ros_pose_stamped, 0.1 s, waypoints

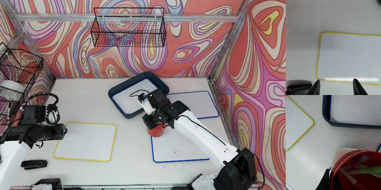R 284 -102 193, 39 33 -86, 62 -78 -2, 7. L 238 309 172, 49 0 -87, 1 -100 0, 52. Camera -120 -74 868, 63 0 -77, -1 -100 0
right_pose: {position: {x: 0.2836, y: -0.1017, z: 0.1931}, orientation: {x: -0.911, y: -0.315, z: -0.248, w: 0.096}}
right_gripper: {position: 0.0075}
left_pose: {position: {x: 0.2377, y: 0.3088, z: 0.1719}, orientation: {x: -0.968, y: -0.003, z: -0.251, w: 0.002}}
left_gripper: {position: 0.0518}

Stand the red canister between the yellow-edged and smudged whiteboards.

right_pose: {position: {x: 0.2686, y: -0.0692, z: 0.1922}, orientation: {x: -0.913, y: -0.298, z: -0.267, w: 0.086}}
right_gripper: {position: 0.0000}
left_pose: {position: {x: 0.2375, y: 0.3081, z: 0.1721}, orientation: {x: -0.968, y: 0.001, z: -0.252, w: 0.004}}
left_gripper: {position: 0.0523}
